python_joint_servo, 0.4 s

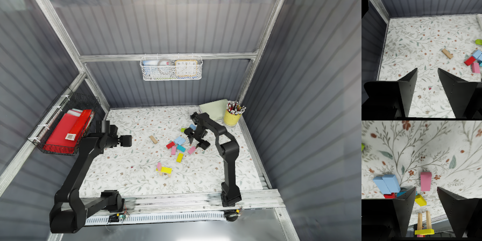R joints 18 119 89 -68 -16 65, 327 -147 57, -20 23 -95, -75 -66 0, 45. L joints -2 66 62 -51 0 0, 297 293 210, 57 -2 -82, -4 -100 0, 44. Camera -129 -53 892, 63 -1 -78, -4 -100 -2
right.servo_j([0.316, 2.070, 1.557, -1.182, -0.282, 1.139])
right.gripper.move(0.045)
left.servo_j([-0.032, 1.144, 1.079, -0.892, 0.002, 0.004])
left.gripper.move(0.044)

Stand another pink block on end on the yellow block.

right.servo_j([0.317, 2.088, 1.531, -1.146, -0.285, 1.146])
left.gripper.move(0.045)
